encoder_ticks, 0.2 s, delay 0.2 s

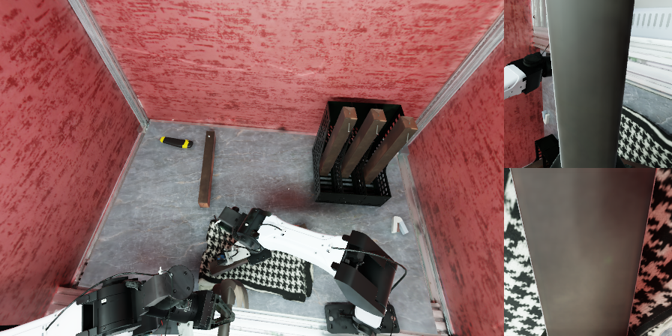R joints 59 111 81 -59 -1 -53, 182 1 63, 0 0 -100, 92 38 0, 35. L joints -71 40 43 -46 24 103, 7 69 215, -17 -76 -63, 1 64 -77, 28. Camera 6 5 853, 52 0 -85, -1 -100 -1
2722,3310,2971,1373,2041,1442,35,1239,2504,2532,1527,2322,3222,28

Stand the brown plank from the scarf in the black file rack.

2714,3116,3031,1280,2070,1563,0,1239,2504,2532,1527,2322,3222,0
